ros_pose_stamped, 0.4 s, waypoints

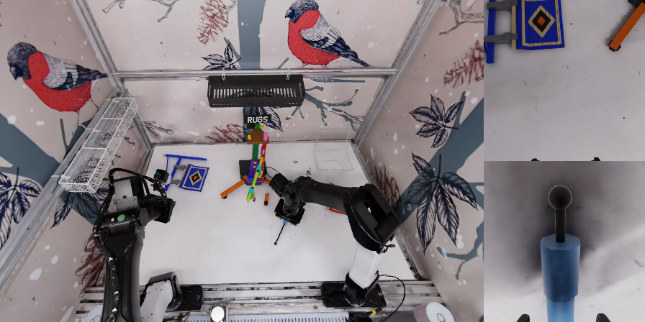R 270 -119 31, 3 -1 -100, -50 -86 0, 38. L 237 306 240, 63 -17 -76, -27 -96 -1, 27. Camera -126 65 876, 65 -1 -76, -2 -100 -1
right_pose: {position: {x: 0.2700, y: -0.1194, z: 0.0308}, orientation: {x: 0.966, y: -0.260, z: 0.015, w: 0.003}}
right_gripper: {position: 0.0385}
left_pose: {position: {x: 0.2374, y: 0.3058, z: 0.2401}, orientation: {x: 0.928, y: -0.128, z: 0.346, w: 0.043}}
left_gripper: {position: 0.0271}

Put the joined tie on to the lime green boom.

right_pose: {position: {x: 0.2736, y: -0.1196, z: 0.0124}, orientation: {x: 0.965, y: -0.261, z: 0.014, w: 0.002}}
right_gripper: {position: 0.0390}
left_pose: {position: {x: 0.2372, y: 0.3059, z: 0.2399}, orientation: {x: 0.929, y: -0.128, z: 0.346, w: 0.042}}
left_gripper: {position: 0.0272}
